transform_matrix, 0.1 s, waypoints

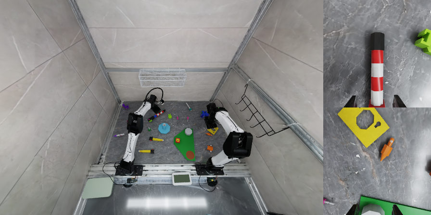R 308 -349 148, 9 -17 -98, -100 -6 -8, 40. L 539 93 75, 30 -39 -87, -79 -61 -1, 41. Camera -122 65 910, 65 -1 -76, -1 -100 0
right matrix: 0.048 -0.995 0.087 0.308 -0.984 -0.062 -0.166 -0.349 0.170 -0.078 -0.982 0.148; gripper: 0.040
left matrix: 0.530 -0.792 0.304 0.539 -0.692 -0.611 -0.385 0.093 0.491 -0.006 -0.871 0.075; gripper: 0.041

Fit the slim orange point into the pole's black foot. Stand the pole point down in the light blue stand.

right matrix: -0.243 -0.969 -0.047 0.302 -0.943 0.248 -0.221 -0.373 0.225 -0.009 -0.974 0.098
left matrix: 0.536 -0.786 0.309 0.540 -0.683 -0.619 -0.388 0.092 0.496 -0.003 -0.868 0.073; gripper: 0.040
